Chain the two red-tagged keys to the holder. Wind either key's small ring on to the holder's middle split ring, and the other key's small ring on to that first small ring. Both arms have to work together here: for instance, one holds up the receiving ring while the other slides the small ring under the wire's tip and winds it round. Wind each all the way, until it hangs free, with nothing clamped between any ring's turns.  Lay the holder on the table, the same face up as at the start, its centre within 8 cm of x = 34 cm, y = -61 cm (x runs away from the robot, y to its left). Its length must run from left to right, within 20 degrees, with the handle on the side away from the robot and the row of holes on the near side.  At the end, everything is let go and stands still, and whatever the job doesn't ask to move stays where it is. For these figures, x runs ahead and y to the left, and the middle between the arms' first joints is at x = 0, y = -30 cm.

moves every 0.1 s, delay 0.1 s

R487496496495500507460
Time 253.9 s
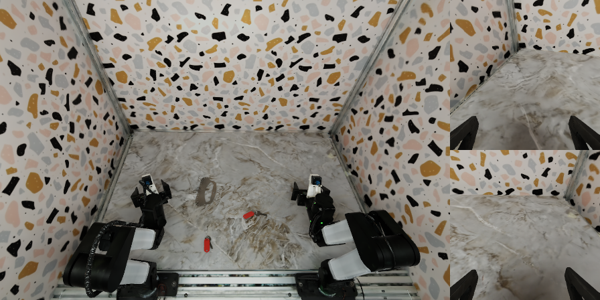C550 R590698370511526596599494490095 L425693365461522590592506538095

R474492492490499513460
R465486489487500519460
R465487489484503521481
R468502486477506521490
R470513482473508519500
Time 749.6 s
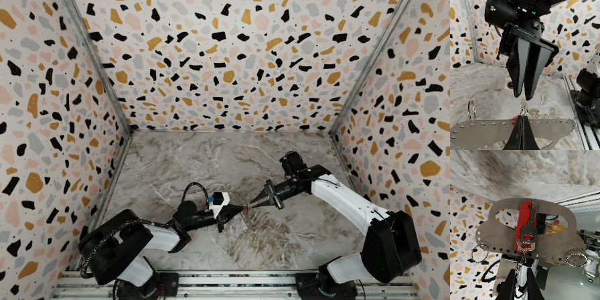C550 R525674333417553483537529412014 L518676331597498524524489404001

R504500502510512473500
R504500503511513473500
R505500504511513473500
R506500505512514473500
R507500506513514473500
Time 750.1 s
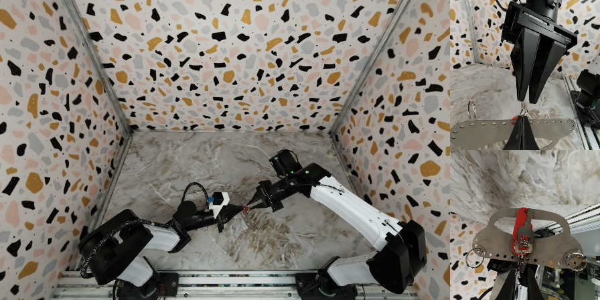C550 R523673331437577495539527412014 L518675331597497524524489404001

R509501507510512480500
R510503508507510487500
R510505508504508492500
R507503507503506495500
R504501506503505497500
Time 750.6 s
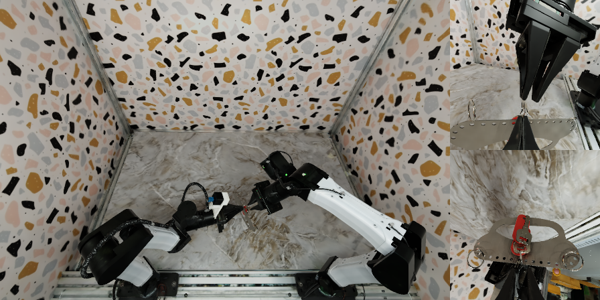C550 R524673331449586504539527412014 L518675331597497524524489404001

R502501506503504498500
R501500505502503499500
R501499504
R499499503
R498498501
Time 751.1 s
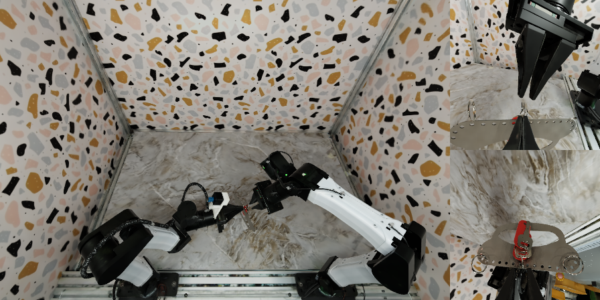C550 R525674332452587506536526410014 L517675331597498524524489404001

R498498501
hold
hold
hold
hold
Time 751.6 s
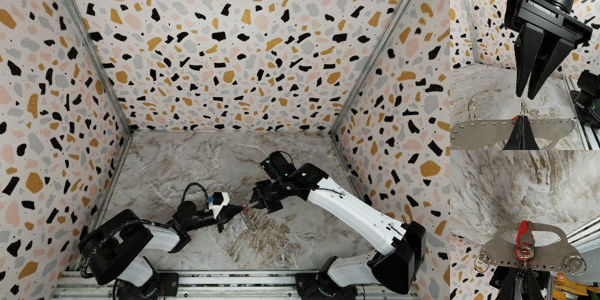C550 R525674333451587507535527410014 L517675331597498524524489404001

R500501499501500507500
R500502499501500513500
R501504497500499519500
R500502498500499523500
R496500498501498525500
R493498498502497526500
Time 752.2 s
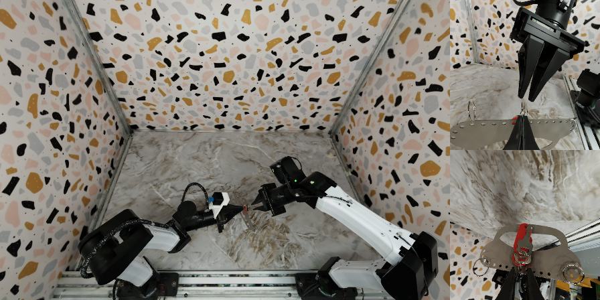C550 R527677332439579509528532410014 L517675331597498524524489404001

R492496498502496527500
R492494499503497527500
R492494499503497527500
R493492499503496528500
R492491500503496521500
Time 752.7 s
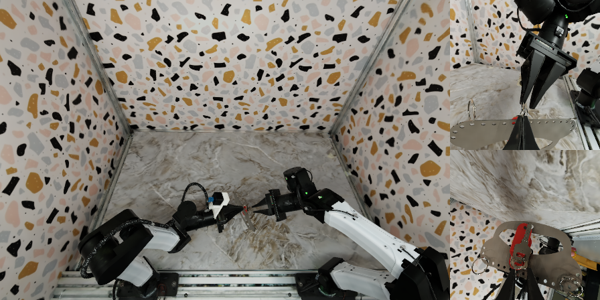C550 R527680332420559511517539410014 L517675331597498524524489404001

R490489500503496515500
R489488499503496510500
R491493498502497506500
R494498497500497504500
R496501495500497503500
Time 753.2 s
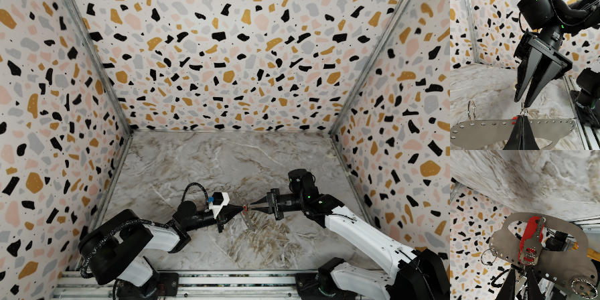C550 R525677333413548512512544411014 L517675331597498524524489404001

R497502495499497502500
R497503494499497502500
R497503494499497502500
R497503494499497502500
R498502495
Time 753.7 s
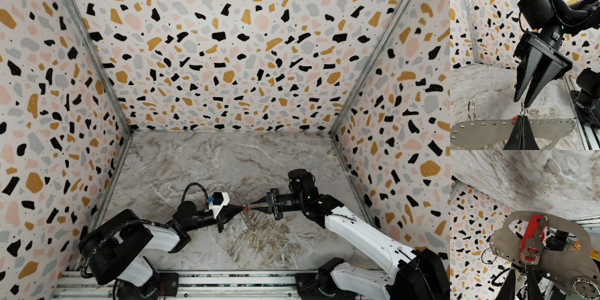C550 R525677333412547511512545411014 L517675331597498524524489404001

R499501497
hold
hold
hold
hold
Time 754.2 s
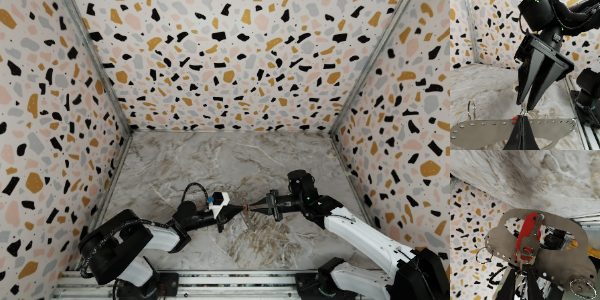C550 R524677332411545510513545411014 L517675331597498524524489404001

hold
R499502501
R497502501
R496502501
R496502501
R497502502
R499501503
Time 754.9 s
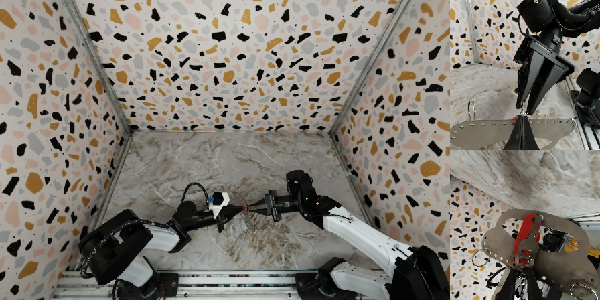C550 R523678332411545508514544411014 L517675331597498524524489404001

R500501503
R500501503
R500500503
R501501502
R501501502
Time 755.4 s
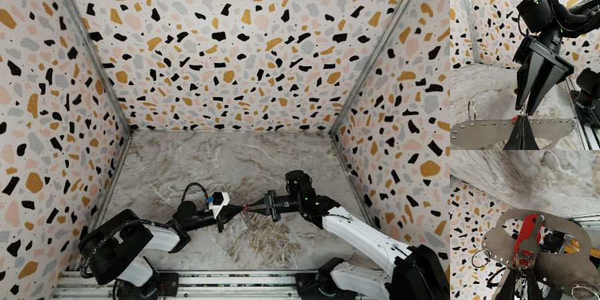C550 R523678332411545509514544411014 L517675331597498524524489404001

hold
hold
hold
hold
hold
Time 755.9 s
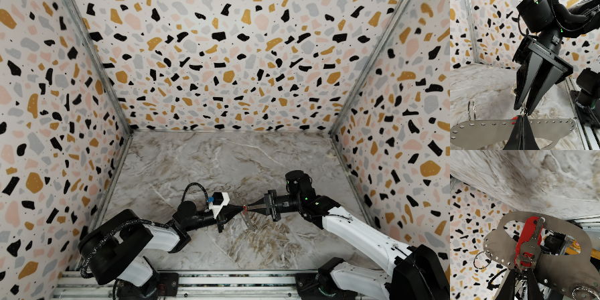C550 R523678332412546510513544411014 L517675331597498524524489404001

R500499500502502494500
R500499500505504487500
R500497500507506482500
R502492502511507479500
R505492504512508478500
R506492503512508477500
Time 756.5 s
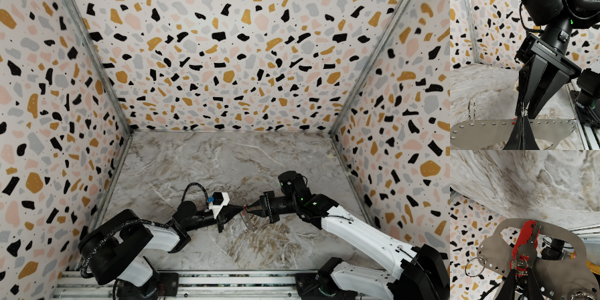C550 R522680332424562518518546413014 L517675331597498524524489404001

R505492503509505484500
R504492502506503491500
R502492502504501497500
R502493502503500498500
R501492502
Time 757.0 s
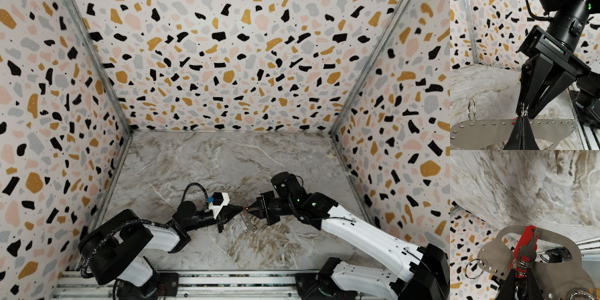C550 R523680331433571524520548415013 L518675330597497524523489403001

R501491502
R500492502
R500495501
R500498500
hold
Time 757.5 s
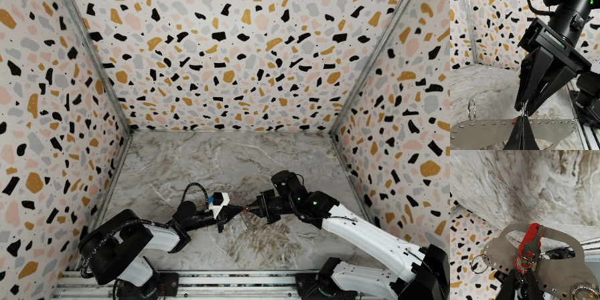C550 R523678332434571525521550416014 L518675330597497524523489403001

hold
R500498500
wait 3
R499498500
R499497500
R499498500500500501487
R499499500500500501487
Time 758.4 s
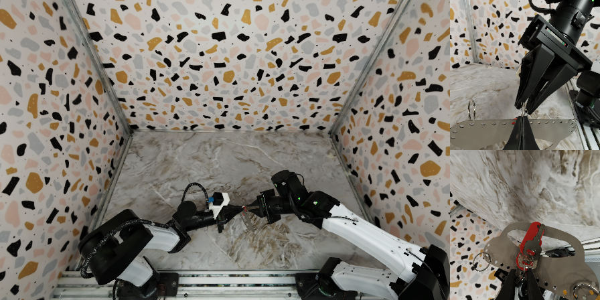C550 R523677332434571526521550416003 L517675331597498525524489404001

hold
hold
hold
hold
hold
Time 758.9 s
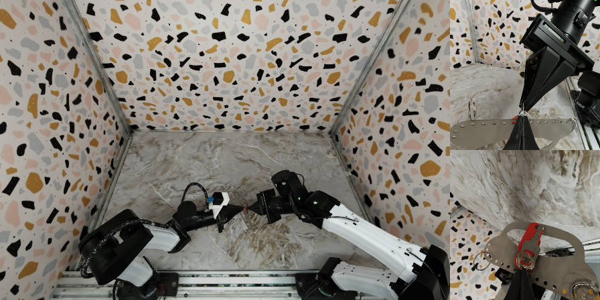C550 R523677332434571526521550416002 L517676331597498525524489404001

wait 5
R500501498504499502499 L500500498500502500500
R501501496509497502499 L500501497501503501500
R502501495513496503499 L500502496501504502500
R503500496515494502499 L500502496501505502500
R503500498516493501499 L500503498502504503500
R502500499516493500499 L499503499502503503500
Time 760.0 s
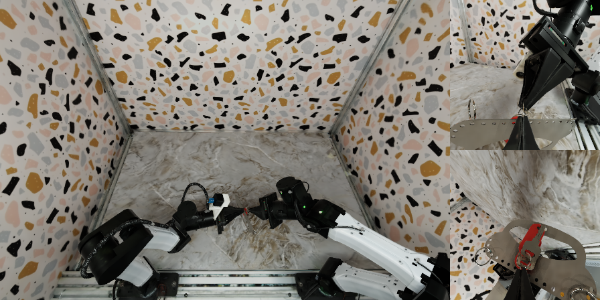C550 R524677330430565530522560423002 L518676328598498519519489402001

R502501500516492499499 L499504500502503504500
R502501500516492499499 L499504500502503504500
R502500500515491498499 L499504501502503504500
R502500499515490498499 L499504500502503504500
R502500498514488498499 L498505500502503504500
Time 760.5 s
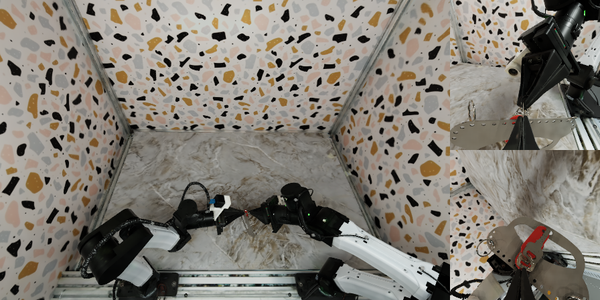C550 R524678329427559533528571436002 L518676327599500514514492401001

R501501497513487498499 L498505500501503504500
R500501496512486498499 L498505501501503504500
R501500496512486497499 L498505501501503505500
R501500495511485497499 L497506500501503505500
R501501494510484496499 L497507499501503505500
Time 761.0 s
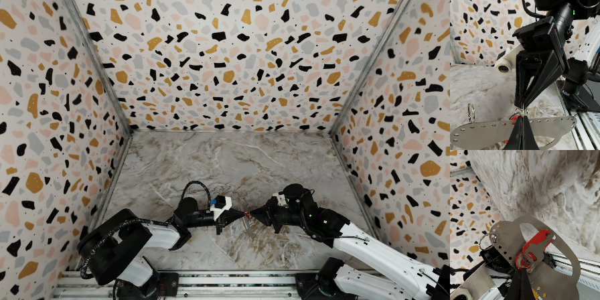C550 R524678328423556530538578451002 L519677326600502508508495400001

R501503493508483495499 L497508499501503505500
R501504493506483494499 L498509499500504505500
R500504493505483494499 L497510499500504505500
R500502493504484493499 L498508499501504505500
R500502491503483493499 L498507499501504505500
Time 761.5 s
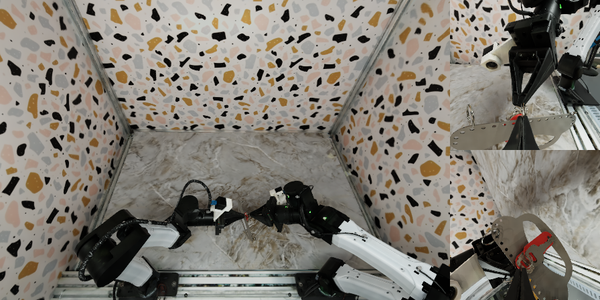C550 R524679326421558522549580465002 L518678324600505502502496400001

R500501492502484493499 L499505499502503504500
R500499493501487496499 L499503501502502503500
R500498494500491498499 L499502502502501502500
R500498495499494499499 L499501503
R499497496498496499499 L499500504
